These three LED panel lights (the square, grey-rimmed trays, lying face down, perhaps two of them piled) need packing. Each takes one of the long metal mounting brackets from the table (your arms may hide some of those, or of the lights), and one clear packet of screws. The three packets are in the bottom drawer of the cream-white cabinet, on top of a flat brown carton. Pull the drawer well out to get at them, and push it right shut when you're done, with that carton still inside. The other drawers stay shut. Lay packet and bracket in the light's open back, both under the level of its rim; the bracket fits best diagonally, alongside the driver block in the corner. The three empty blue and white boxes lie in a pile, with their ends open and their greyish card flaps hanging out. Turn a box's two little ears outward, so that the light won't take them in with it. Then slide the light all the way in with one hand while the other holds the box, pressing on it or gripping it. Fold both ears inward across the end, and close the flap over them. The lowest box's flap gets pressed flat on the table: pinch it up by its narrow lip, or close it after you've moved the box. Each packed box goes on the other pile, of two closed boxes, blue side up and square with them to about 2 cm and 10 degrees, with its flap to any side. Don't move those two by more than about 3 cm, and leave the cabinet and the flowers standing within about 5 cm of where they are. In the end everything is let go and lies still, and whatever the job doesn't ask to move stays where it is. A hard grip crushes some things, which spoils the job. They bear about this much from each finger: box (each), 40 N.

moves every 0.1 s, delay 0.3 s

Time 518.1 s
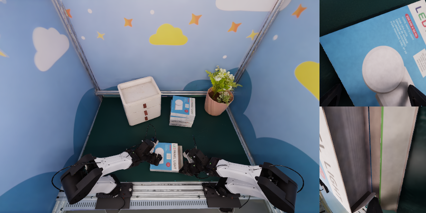C549 R538720311436577503576564494000 L501716334548580535582473450093

R504492505500495502500 L461540474488500522500
R503491505500495502500 L461540474488500522500
R504491507500496502500 L461540474488500522500
R503491505500496502500 L461540474488500522500
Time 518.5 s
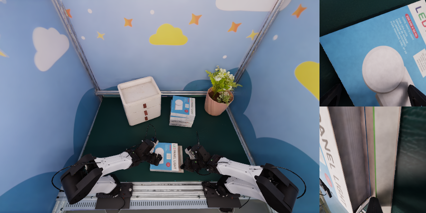C549 R540720315436576505576565494000 L501716334548580535582473450093

R503492504499496502500 L461540474488500522500
R503492504499496502500 L461540474488500522500
R503492505499496502500 L461540474488500522500
R501493502499496502500 L461540474488500522500
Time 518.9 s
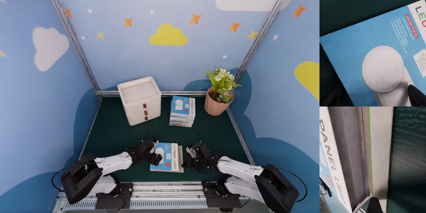C549 R542719318435576505576565494000 L501716334548580535582473450093

R499494500499496501500 L461540474488500522500
R497494499499497502500 L461540474488500522500
R496493500499497502500 L461540474488500522500
R496493501499498502500 L461540474488500522500
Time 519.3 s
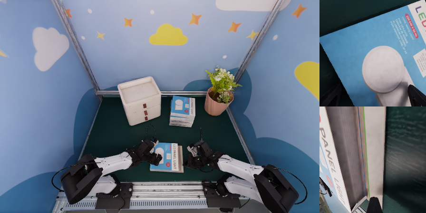C549 R544719319435576505576565494000 L501716334548580535582473450093

R496493501499498502500 L461540474488500522500
R497494501 L461540474488500522500
R499497500 L461540474488500522500
L461540474488500522500
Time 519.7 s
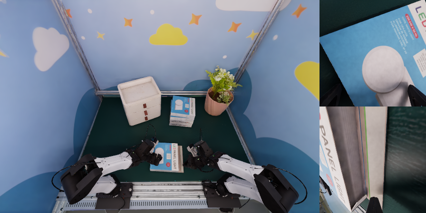C549 R543718319435576504576565495000 L501716334548580535582473450093

L461540474488500522500
L461540474488500522500
L461540474488500522500
L461540474488500522500
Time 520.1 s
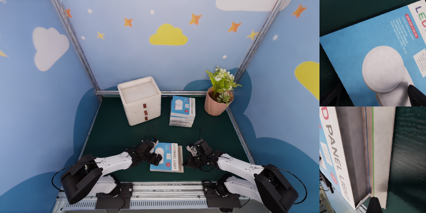C549 R543717319434575502575566495000 L501716334548580535582473450093

R500501506508499497500 L468532479490500518500
R500503511516498493500 L475523484493500515500
R498503515523497491500 L482515489495499511500
R496502516528496491500 L488509493496499508500
R497502517529496492500 L495502498498499505500
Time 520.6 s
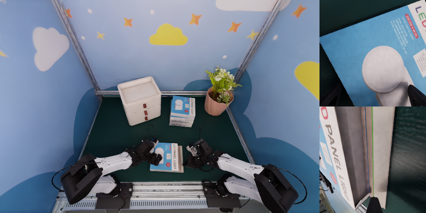C549 R543718319436577505577564500000 L501716334548580535582473450093

R499504516528497492500 L502494503500499501500
R500504516527498491500 L501491501
R499502516528498492500 L501488501501499501500
R498500516529497493500 L501487502504496500500
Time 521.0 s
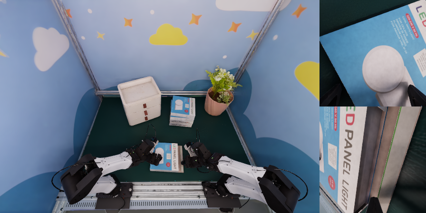C549 R540718322441578519580556521000 L500716334547581534583473450093

R498499516529497493500 L502486504506494498500
R499497516526498495500 L502487504509490496500
R499496515523499496500 L501490502510487494500
R500498513520500496500 L499492502512485492500
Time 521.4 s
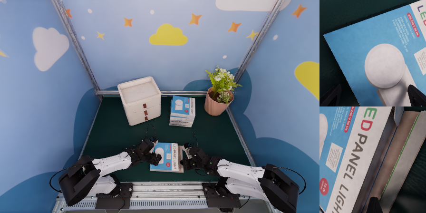C549 R539719323444577532582544537000 L500714334546581537584474452093

R500499511518500496500 L500489505513483491500
R499499511520499496500 L503489498516483489500
R498498512524498496500 L505489490517484487500
R496496512526497495500 L506500488512491490500
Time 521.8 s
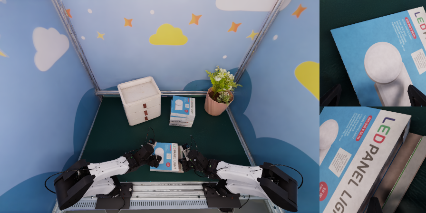C549 R537718326445572542581533548000 L499714332544576547587475458093

R495493513528497496500 L505506495506496494500
R494492513528497497500 L508503503503497496500
R493493510526496498500 L509503502502498500500
R488488507519496502500 L514496499501500498500
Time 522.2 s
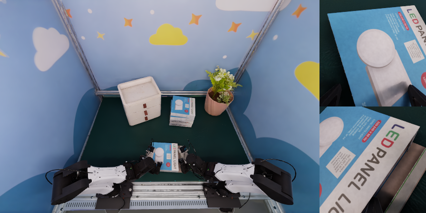C549 R536720327448567552580517558000 L500716326547567557588473460093

R484483504512497507500 L518490497501502496500
R484482501507497509500 L519488496500504495500
R473473498505495515500 L530479493500508490500
R463463496505492520500 L542469491500511485500
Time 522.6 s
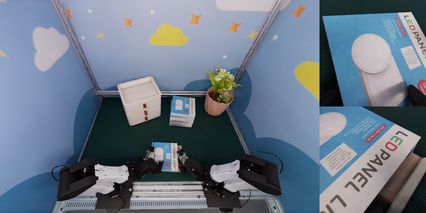C549 R536721329450562561577501563000 L502716327547565560588471462093

R463464497505493520500 L541469492501511485500
R464464497505493520500 L540469492501511485500
R464464497505493520500 L540469492501511485500
R464464497505493520500 L540470492501511485500
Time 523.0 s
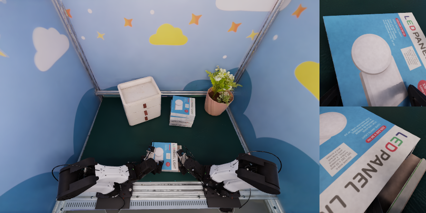C549 R536721329450562561577500563000 L502716327546565560588471463093

R464464497505493520500 L540469492501511485500
R464464497505493520500 L540469492501511485500
R464464497505493520500 L540470492501511485500
R464464497505493520500 L540470492501511485500
R464463497505493520500 L543464492502510483500
R465462497505493520500 L545459493503509482500
R469459496504493517500 L541455492502509485500
R473456495502493513500 L537451491501510487500
R474445496502493514500 L538441494502510486500
R474440499503493514500 L537435496503510485500
R478434509503491514500 L544428507503511485500
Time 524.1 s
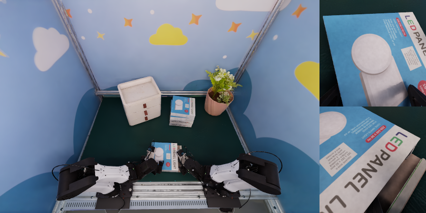C549 R536720328450562560577500564000 L503714327545566559589472463093

R477444509503491514500 L543437507503511485500
R479440514504488514500 L549431513504512484500
R477454505504487513500 L546445504504514484500
R481445513505488513500 L550436512504514484500
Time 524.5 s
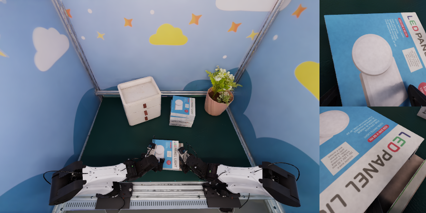C549 R537709331449561561577501564000 L504704330545566561589472465093

R478451508506489513500 L547443506504514484500
R482440518507489514500 L551433514505513484500
R479448511507489514500 L547442507505514483500
R484440519508489514500 L551435513505514483500
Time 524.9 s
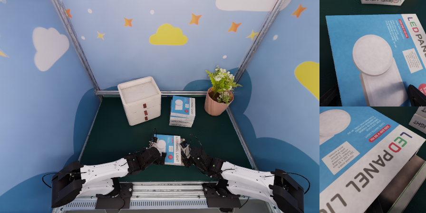C549 R540703336448563558576502565000 L506697336544567560590473465093

R480449510508489513500 L547443506505514484500
R485442518508489513500 L550435512505514484500
R480450510508488512500 L546444505505514484500
R484442519508489512500 L550436512505515484500
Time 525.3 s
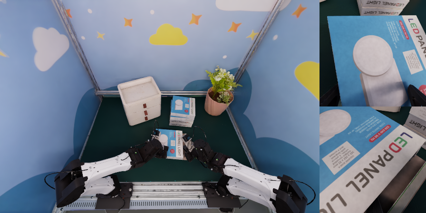C549 R543695342448562558576503565000 L510689342543566561590473465093

R487439523508488511500 L552431516505515485500
R485446518508488511500 L550438511504516486500
R486445522509488511500 L552437515505516486500
R487448525508487510500 L553439518505517486500
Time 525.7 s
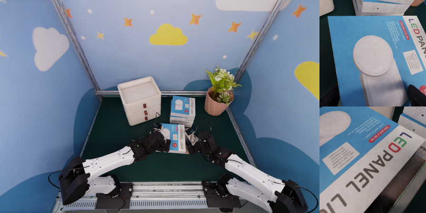C549 R547685351448561560577503564000 L514680350544566562590473466093

R484455520507487510500 L551447512505517486500
R484458523508487510500 L551450514506517486500
R484465522508487509500 L551455514505518487500
R486467526507488509500 L553456518505518487500
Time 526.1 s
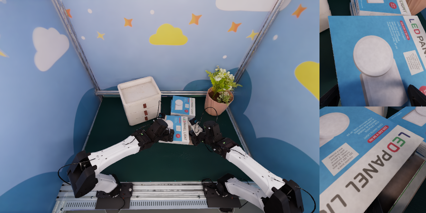C549 R551677360448560561578503563000 L518672360544565562590472466093

R487470531508489509500 L554459521506518486500
R487472533508488509500 L554461522506518486500
R486475532508489509500 L553463521506518487500
R487476534509489508500 L554464523506518487500
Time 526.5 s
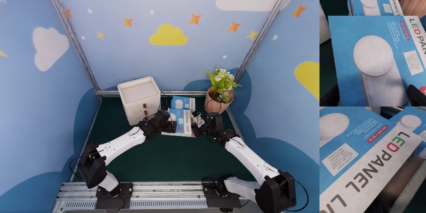C549 R554675369449561561578504562000 L521669369544566561590473465093

R486476536509489508500 L554464523507518487500
R485475535510489508500 L553464521507518487500
R485475537510489508500 L554465522507518487500
R486476537510489508500 L555466522506518487500
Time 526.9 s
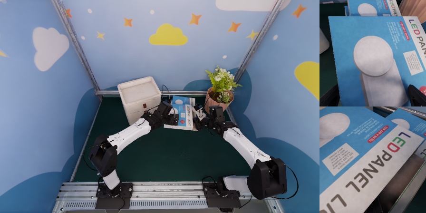C549 R559675382449562560579506561000 L526670383545567560589473464093

R484476535510489507500 L554467519506518487500
R484478535509489507500 L554469518506518488500
R484479536509489507500 L554470518505518489500
R483479534508489507500 L554471515505518489500
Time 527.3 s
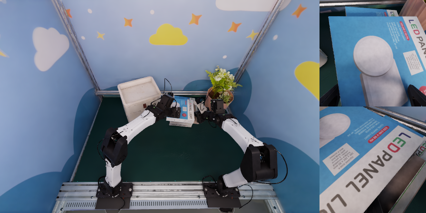C549 R564675395449561561579505561000 L531669396546566559588472462093

R483486532507489507500 L555475514505518488500
R481492530506489507500 L555479513506518488500
R478499521506489507500 L553485505506518488500
R475504512507489506500 L551489495507518488500
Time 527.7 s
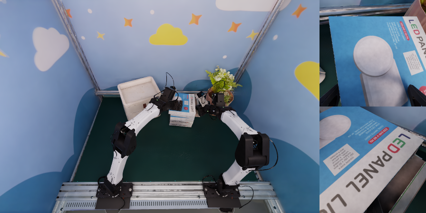C549 R567674406449559563580504560000 L534669407547565559588472462093

R471505502507488506500 L546490484506517488500
R471504500508489507500 L546490483507517488500
R471505499507489507500 L545490481507517488500
R470503499507489507500 L544483482508516488500
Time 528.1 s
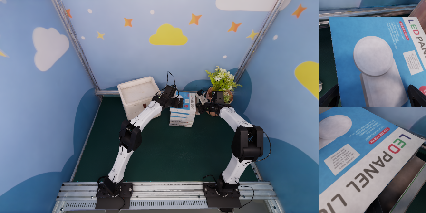C549 R569679412449560562580505560000 L536674413548566558587471461093

R476497502507492505500 L533489483505512492500
R483497502505495503500 L523500484500509497500
R485499501504495502500 L521502484499508498500
R492499503503498500500 L512505488498504501500
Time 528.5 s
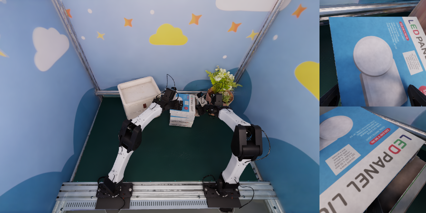C549 R570684412449559563580504560000 L537679414549565559587471459093

R500500505503501498500 L502509492498501503500
R509497511505505496500 L502512492498501503500
R518494517507509494500 L503514492498501503500
R520492509502505496500 L504513491498502503500
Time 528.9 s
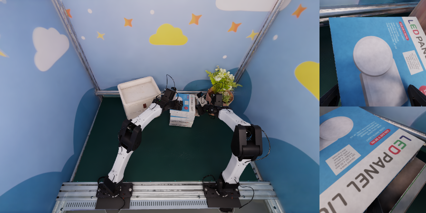C549 R570684412450559563580503560000 L537679414549564559587471459093

R518491499497500498500 L505513491497502503500
R519486495495497500500 L504513491497502503500
R517486492493494501500 L504513491497502503500
R513493485494495501500 L504513491497502503500
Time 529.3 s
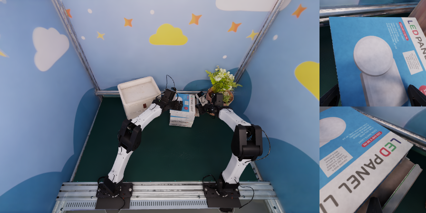C549 R574681414454559566582499558000 L537679414549564559587471459093

R512500480496496500500 L504513491497502503500
R511508471495497499500 L504509491497502503500
R511505466496497499500 L504504491497502503500
R509505471497497499500 L503501492497502503500
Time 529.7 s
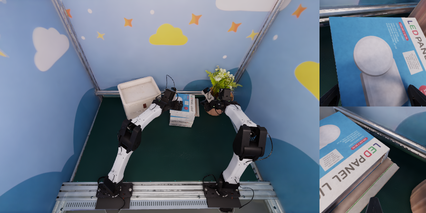C549 R581676413453561563580500560000 L537679414549564559586471459093

R506509478498497499500 L503497492497502503500
R504517484498497499500 L503498493497501503500
R503523485497498499500 L503498496498501502500
R501522492 L503498499
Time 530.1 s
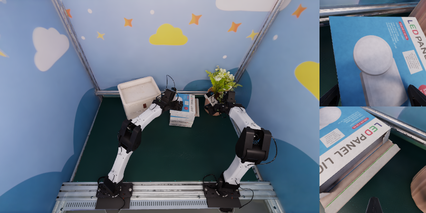C549 R586678406453565560579501561000 L537679413548565559587472459093

R499520499500499499500 L504498501
R497520505 L504498502
R497525507500499499500 L504498502
R498525505 L504498503
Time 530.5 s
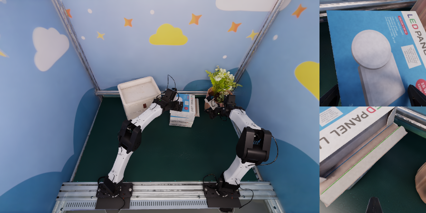C549 R587685403453567557578502562000 L537679411547567557587473459093

R496523506 L504498502
R493517507 L504498502
R492515508 L503498502
R490514508 L503498502
